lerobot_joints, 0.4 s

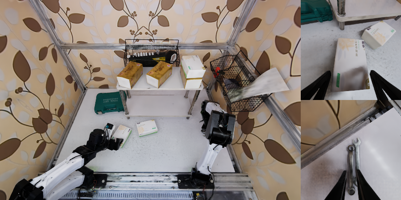R joints -16 114 78 -66 29 114, 283 -462 41, -30 -40 -87, -81 58 1, 23. L joints -25 50 16 -9 7 -8, 232 175 67, 62 -41 -67, -39 -90 19, 92. Camera -140 -59 887, 65 1 -76, 0 -100 -1
{"right_j1.pos": -15.7, "right_j2.pos": 114.3, "right_j3.pos": 78.2, "right_j4.pos": -66.2, "right_j5.pos": 29.1, "right_j6.pos": 113.9, "right_grip.pos": 24, "left_j1.pos": -25.1, "left_j2.pos": 50.0, "left_j3.pos": 15.8, "left_j4.pos": -8.9, "left_j5.pos": 6.7, "left_j6.pos": -8.4, "left_grip.pos": 99}

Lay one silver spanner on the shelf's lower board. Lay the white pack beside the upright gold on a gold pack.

{"right_j1.pos": -15.9, "right_j2.pos": 116.8, "right_j3.pos": 76.2, "right_j4.pos": -61.2, "right_j5.pos": 28.8, "right_j6.pos": 114.0, "right_grip.pos": 24, "left_j1.pos": -29.9, "left_j2.pos": 58.7, "left_j3.pos": 11.8, "left_j4.pos": 7.1, "left_j5.pos": 1.9, "left_j6.pos": -10.6, "left_grip.pos": 100}
